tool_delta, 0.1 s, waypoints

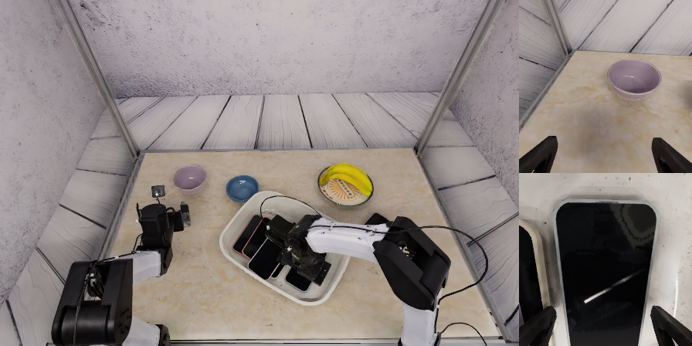R 109 859 383, 11 98 13, 84 -2 -55, 86. L -304 766 543, -17 38 91, 99 5 16, 87. Camera 885, -2 75 66, 100 2 0

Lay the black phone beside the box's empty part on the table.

R499503506500500500501 L500500500500500500500
